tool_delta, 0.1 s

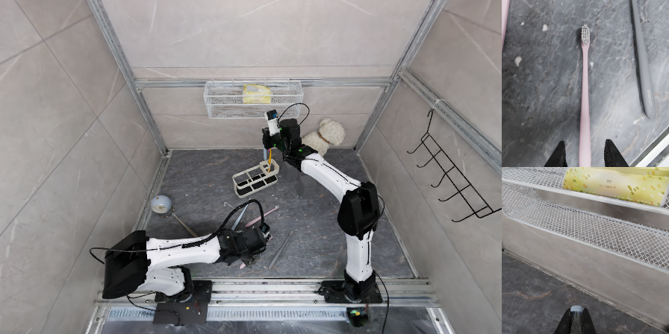R 58 562 683, -46 24 86, 88 -4 48, 9. L 2 808 263, 30 91 28, 70 0 -72, 27. Camera 877, 0 76 65, 100 1 0

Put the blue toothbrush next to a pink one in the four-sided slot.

R493499501500500500491 L499500506500500500501
